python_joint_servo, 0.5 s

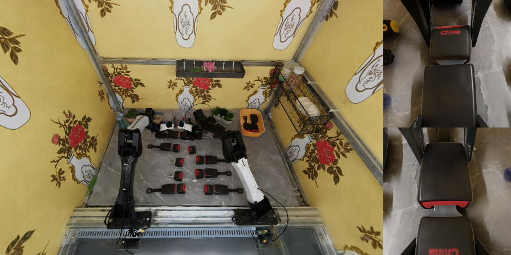R joints 26 153 130 -39 -36 -47, 503 42 16, 8 69 -72, 99 -13 -1, 51. L joints -4 151 126 -57 48 90, 513 146 22, 3 -75 -67, -99 8 -13, 49. Camera -137 26 899, 63 -3 -78, -3 -100 1
right.servo_j([0.446, 2.678, 2.268, -0.673, -0.630, -0.822])
right.gripper.move(0.051)
left.servo_j([-0.068, 2.642, 2.194, -0.998, 0.835, 1.571])
left.gripper.move(0.049)

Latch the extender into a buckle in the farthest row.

right.servo_j([0.434, 2.665, 2.254, -0.703, -0.603, -0.822])
right.gripper.move(0.030)
left.servo_j([-0.054, 2.644, 2.198, -1.002, 0.809, 1.571])
left.gripper.move(0.030)
